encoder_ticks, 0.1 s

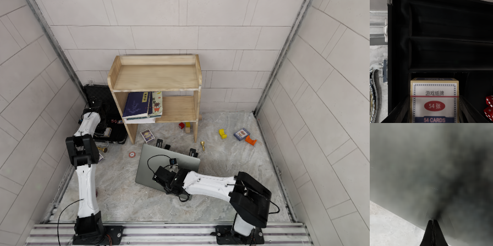R joints 64 95 61 -41 18 51, 201 -26 78, 39 8 -92, 18 -98 -1, 0. L joints 11 150 138 -61 -20 -75, 550 460 47, 20 38 -90, 98 -9 18, 57. Camera -120 -64 909, 65 -1 -76, 0 -100 0
2778,3124,2737,1587,2253,2626,0,2178,3755,3621,1350,1825,1199,57

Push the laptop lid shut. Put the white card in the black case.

2778,3129,2734,1584,2255,2626,0,2186,3739,3594,1361,1829,1212,51
